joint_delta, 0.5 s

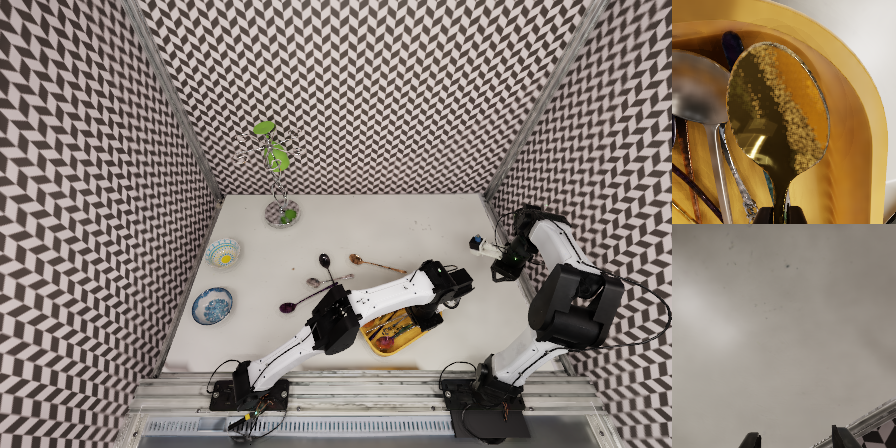R joints -20 98 79 -70 0 -70, 294 -409 116, 0 -1 -100, 77 -64 1, 34. L joints -70 145 139 -83 0 -1, 175 -152 68, 1 -1 -100, -93 -38 0, 6. Camera -120 73 871, 63 0 -78, 0 -100 -1

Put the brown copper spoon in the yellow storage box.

R500500500500500500501 L500501426570499504516
